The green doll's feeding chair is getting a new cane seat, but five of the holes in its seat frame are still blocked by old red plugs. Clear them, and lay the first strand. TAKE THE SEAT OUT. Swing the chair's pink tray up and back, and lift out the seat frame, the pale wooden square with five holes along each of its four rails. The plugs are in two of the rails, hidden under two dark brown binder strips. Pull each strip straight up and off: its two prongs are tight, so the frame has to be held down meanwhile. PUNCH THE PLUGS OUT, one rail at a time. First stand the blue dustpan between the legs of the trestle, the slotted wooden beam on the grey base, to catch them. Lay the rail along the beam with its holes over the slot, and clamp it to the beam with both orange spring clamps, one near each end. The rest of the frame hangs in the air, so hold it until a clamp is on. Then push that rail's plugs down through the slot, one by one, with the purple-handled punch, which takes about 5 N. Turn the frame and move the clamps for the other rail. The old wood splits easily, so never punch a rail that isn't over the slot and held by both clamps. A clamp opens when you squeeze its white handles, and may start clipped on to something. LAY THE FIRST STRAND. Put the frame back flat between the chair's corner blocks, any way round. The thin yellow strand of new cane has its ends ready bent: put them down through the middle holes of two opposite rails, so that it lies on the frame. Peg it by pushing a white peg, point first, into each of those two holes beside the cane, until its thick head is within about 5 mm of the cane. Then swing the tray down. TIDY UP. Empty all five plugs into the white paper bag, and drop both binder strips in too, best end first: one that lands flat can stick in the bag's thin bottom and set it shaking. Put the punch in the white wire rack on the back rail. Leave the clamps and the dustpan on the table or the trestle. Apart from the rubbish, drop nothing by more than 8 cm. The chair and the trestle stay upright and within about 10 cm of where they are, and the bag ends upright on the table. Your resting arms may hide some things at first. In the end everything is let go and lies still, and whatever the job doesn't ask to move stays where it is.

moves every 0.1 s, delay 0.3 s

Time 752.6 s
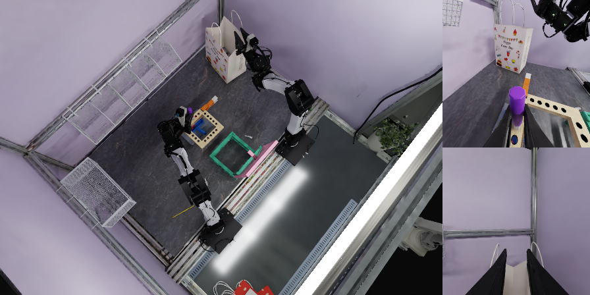C575 R522779467449455574583497555030 L467826379548526584587490453016

L503467496507502503490
L503473497506502502490
L501485499504502501490
hold
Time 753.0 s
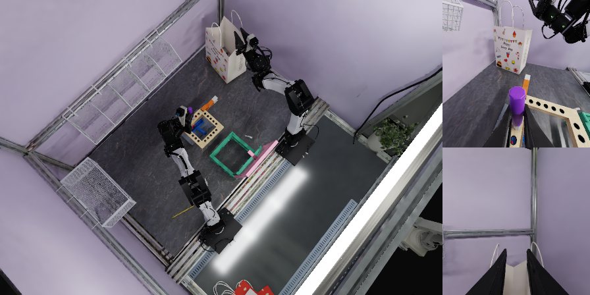C575 R522779467449455574583497555030 L468821378548525584587493452016

L497509502
L496510502
L497509502
L497509502
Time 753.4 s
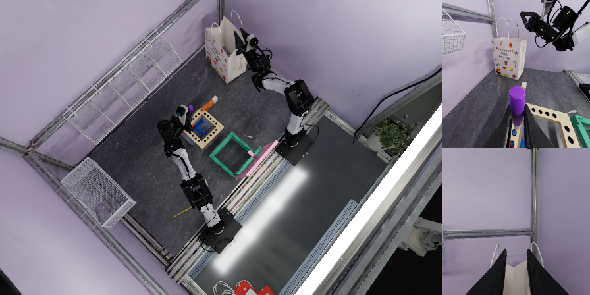C575 R522779467449455574583497555030 L469815377550522584586496449016

L498509502
L498509502
L498508502
L499504501
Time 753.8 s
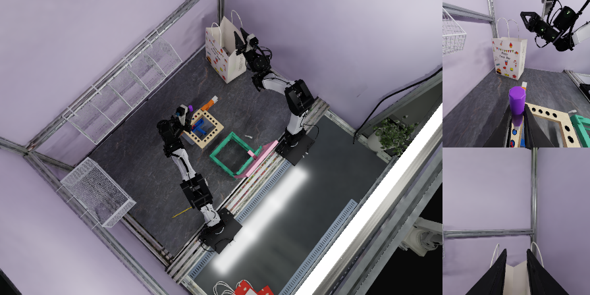C575 R522779467449455574583497555030 L468815377550522584586496449016

hold
hold
hold
hold
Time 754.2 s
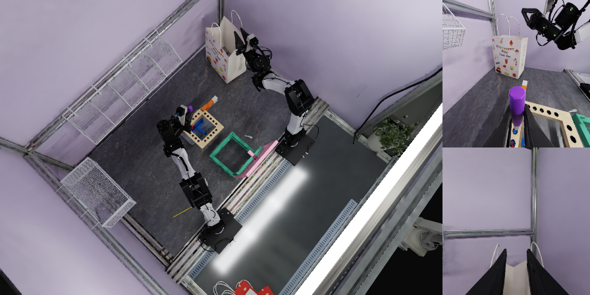C575 R522779467449455574583497555030 L468817378550522584586495450016

hold
L504502503501500501490
L508502505502501501490
L511503507503501501490
L508504506
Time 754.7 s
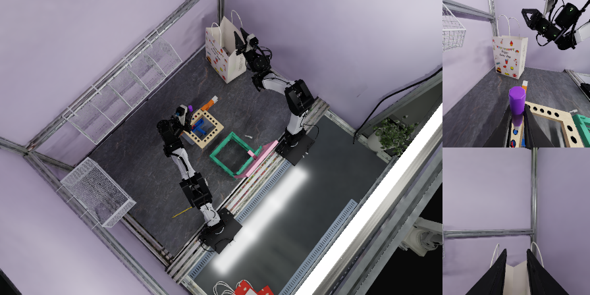C575 R522779467449455574583497555030 L468817378550522584586496450016

L510507506502501500490
L511508506
L510508505501502500490
L509509505
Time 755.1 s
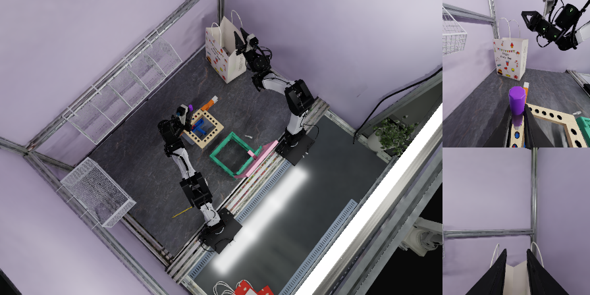C575 R522779467449455574583497555030 L469817379549520585587499450016

L507510504
L506509502
L506507502
L506506501
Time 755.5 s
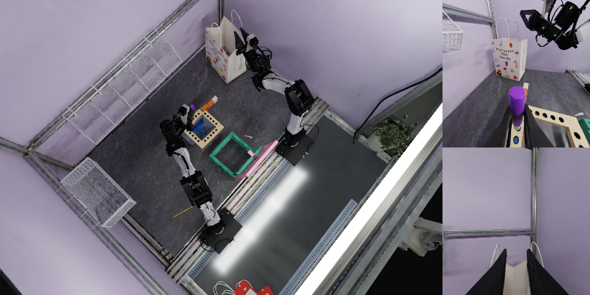C575 R522779467449455574583497555030 L470818380550519585586499450016

L506504502
L506505501
L506505501
L505505501
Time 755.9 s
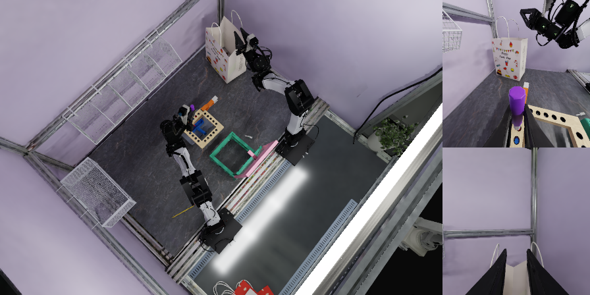C575 R522779467449455574583497555030 L470819380550518585586500450016

L503503501
hold
hold
hold
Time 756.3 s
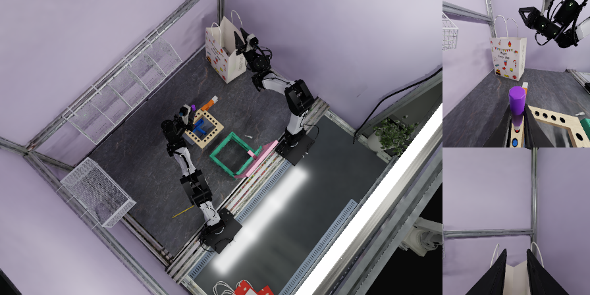C575 R522779467449455574583497555030 L471820381551519584586499449016

hold
L500502500
L500504500
L500507500
L500508500
L500511500
L500512500499500500490
L499515499497499499490
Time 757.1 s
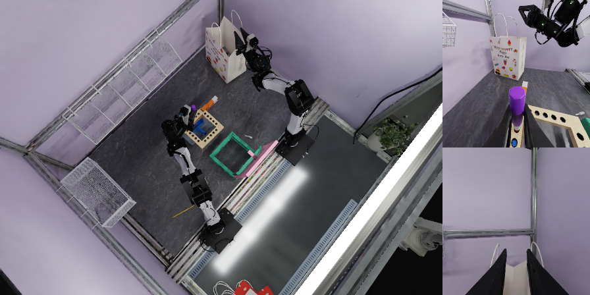C575 R522779467449455574583497555030 L471822381551519584586499449016

L499522498494499498490
L499529498492498497490
L499535498489498496490
L499535498489498496490
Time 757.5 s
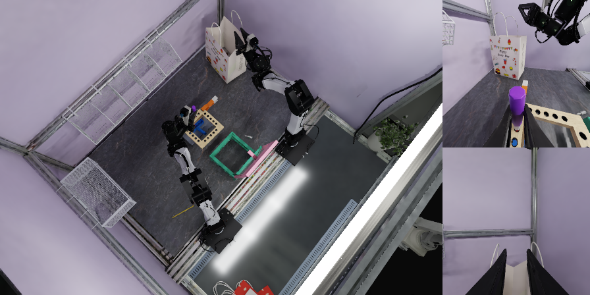C575 R522779467449455574583497555030 L471823381551518584586500449016

L498539497487497495490
L499540496487497495490
L500533496488498495490
L500536496487498495490
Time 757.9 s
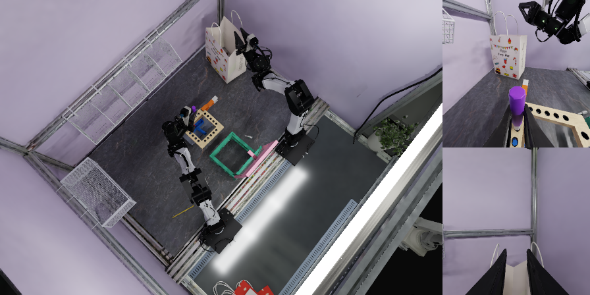C575 R522779467449455574583497555030 L471826381550520584586498449016

L500539496486498494490
L500542495485497494490
L500544495484497493490
L499544495484497493490
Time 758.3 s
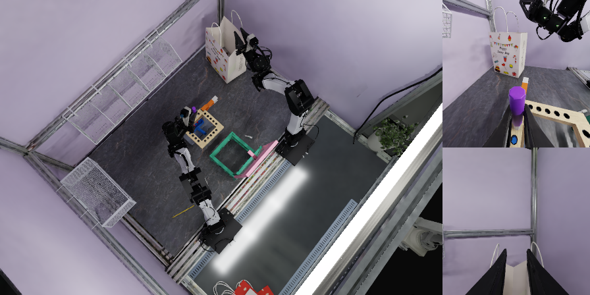C575 R522779467449455574583497555030 L471826381550519584586498449016

L499544495484497493490
L500544495484497493490
L500544495484497493490
L499544495484497493490
L500544495484497494490
L500544495484497494490
L500544495484497494490
L500532496488498496490
L500520498492499497490
L500510499495499499490
L500500500499500500490
L500493500
L500486501
L500479501
L500472500
L500469500
L500466499
L501467499503499502490
L501468498504499503490
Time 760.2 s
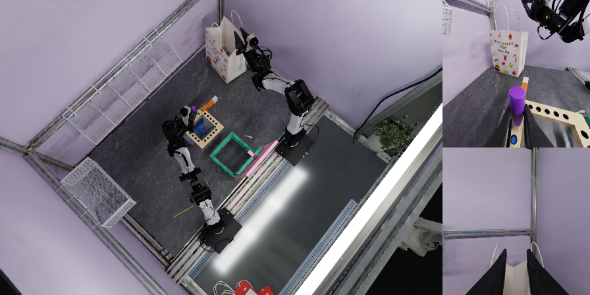C575 R522779467449455574583497555030 L471826381550522584586495450016

L501470498504499503490
L501470498504500503490
L501470498504500503490
L501471498504500503490
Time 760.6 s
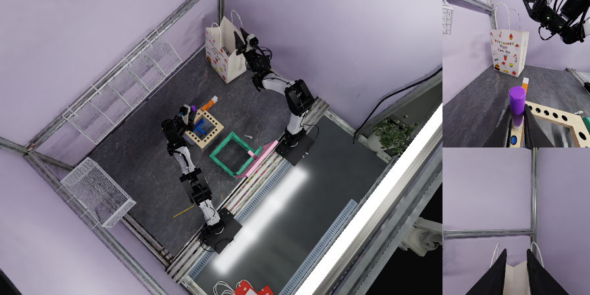C575 R522779467449455574583497555030 L471825381550523584586494450016

L501473497505500503490
L500481498504500502490
L500494500
L499504501
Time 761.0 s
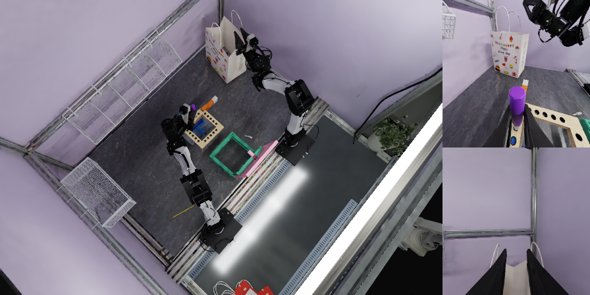C575 R522779467449455574583497555030 L471819381549522584587496450016

L499508501
L499508501
L499507501
L499507501
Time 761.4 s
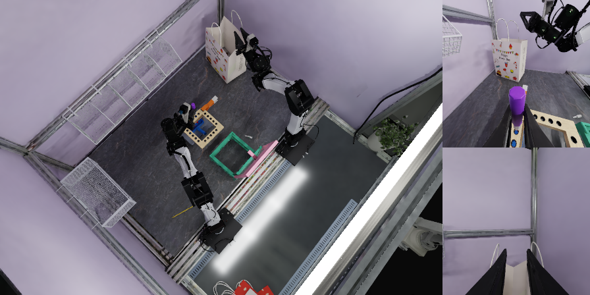C575 R522779467449455574583497555030 L471816381549520585587498450016

L499507501
L499507501
L499507501
L499507501
L500506501
L500503500
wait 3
L493488497501496500490
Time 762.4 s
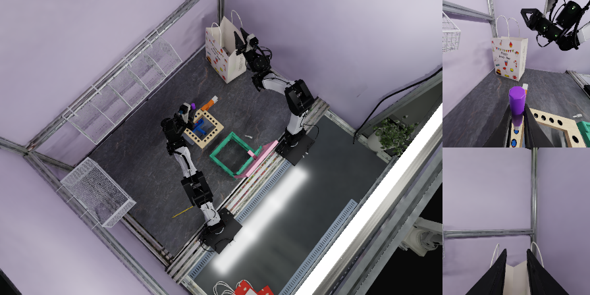C575 R522779467449455574583497555030 L471817381549521585587497450016

L484477494501492500490
L465465486502481500490
L448452478503470501490
L434441471505461501490
L428435470506457501490
L427439470506456500490
L426446469506455499490
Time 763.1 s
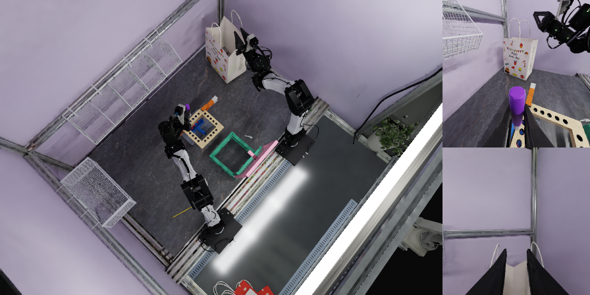C575 R522779467449455574583497555030 L460810377530521593595499470016

L425451467505454498490
L424451465505454498490
L424445463505453498490
L424438460507453500490
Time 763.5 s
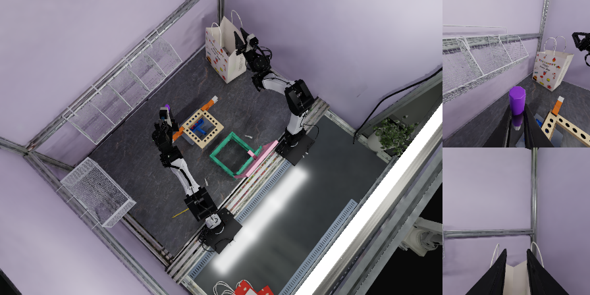C575 R522779467449455574583497555030 L440795371490515598599503510016

L426437460507454500490
L428445461507456500490
L433467479504465498490
L437490495501474496490
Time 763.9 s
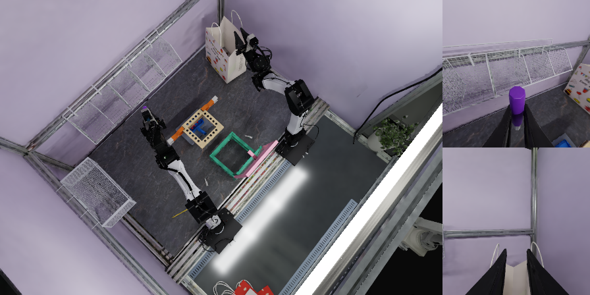C575 R522779467449455574583497555030 L419780366450510586586503550016

L448510509498484494490
L458516515497491494490
L469515513498495495490
L475509511500497497490
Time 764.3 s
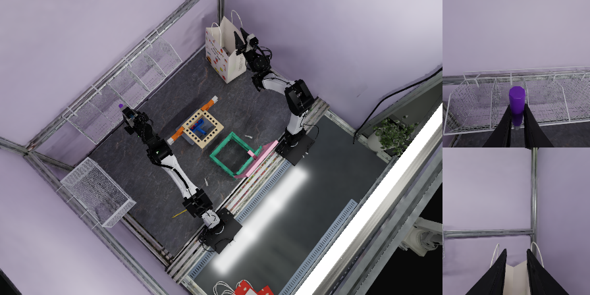C575 R522779467449455574583497555030 L400770366428504569570502572016

L478507508501497498490
L479508509502497499490
L479511510502498499490
L479513511
